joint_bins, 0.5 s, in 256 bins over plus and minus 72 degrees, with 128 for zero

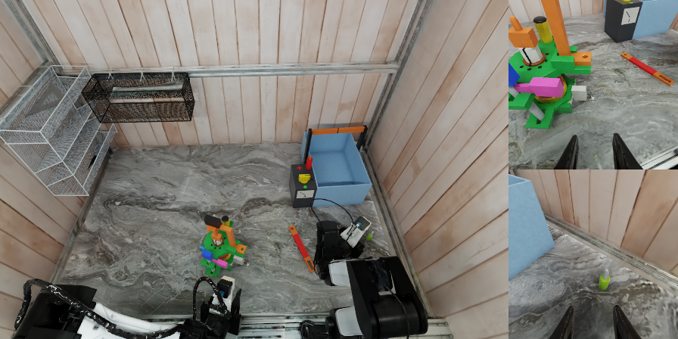R joints 5 81 14 29 51 32, 274 -414 64, 53 -74 -41, -81 -59 1, 38. L joints -98 94 47 -22 -63 -67, 103 -19 114, 86 -30 -42, -33 -94 0, 32. Camera -115 -96 903, 63 1 -78, -2 -100 -3

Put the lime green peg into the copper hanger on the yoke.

125 142 125 147 126 126 105 128 128 128 128 128 128 88
